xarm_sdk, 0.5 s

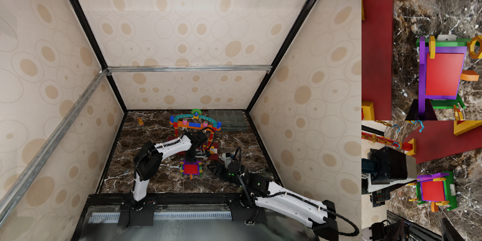R 148 -112 144, 55 63 -55, -12 -59 -80, 43. L 226 -5 89, 1 -7 -100, -100 4 -1, 5. Camera -126 71 897, 65 -2 -76, -2 -100 0
right.set_servo_cartesian([148.4, -111.9, 144.0, -124.6, -14.5, -31.1])
right.set_gripper_position(399)
left.set_servo_cartesian([226.3, -5.0, 89.0, -179.5, -3.9, -92.4])
left.set_gripper_position(48)

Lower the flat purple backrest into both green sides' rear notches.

right.set_servo_cartesian([148.4, -111.9, 144.2, -124.6, -14.5, -31.2])
right.set_gripper_position(401)
left.set_servo_cartesian([226.2, -5.2, 86.6, -179.8, -3.7, -92.1])
left.set_gripper_position(0)
